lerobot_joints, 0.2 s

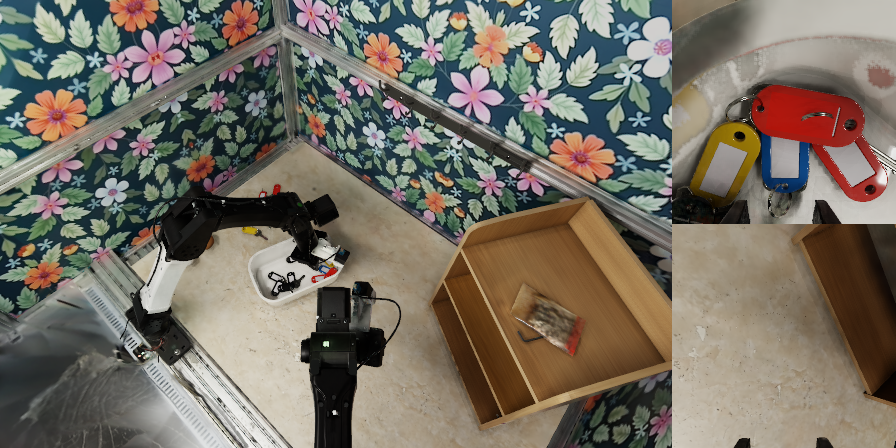R joints 42 83 76 -63 30 6, 292 -155 214, 55 -17 -82, 38 -82 43, 33. L joints -19 124 92 -49 12 53, 413 133 27, 7 -23 -97, -95 -30 0, 29. Camera 60 -259 1010, 41 37 -83, 67 -74 0
{"right_j1.pos": 42.2, "right_j2.pos": 82.5, "right_j3.pos": 76.4, "right_j4.pos": -62.7, "right_j5.pos": 29.8, "right_j6.pos": 5.6, "right_grip.pos": 36, "left_j1.pos": -18.6, "left_j2.pos": 124.3, "left_j3.pos": 92.2, "left_j4.pos": -48.7, "left_j5.pos": 11.9, "left_j6.pos": 53.2, "left_grip.pos": 32}

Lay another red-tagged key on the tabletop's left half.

{"right_j1.pos": 42.2, "right_j2.pos": 82.5, "right_j3.pos": 76.4, "right_j4.pos": -62.7, "right_j5.pos": 29.8, "right_j6.pos": 5.6, "right_grip.pos": 37, "left_j1.pos": -18.6, "left_j2.pos": 124.4, "left_j3.pos": 91.9, "left_j4.pos": -48.3, "left_j5.pos": 11.5, "left_j6.pos": 53.2, "left_grip.pos": 31}
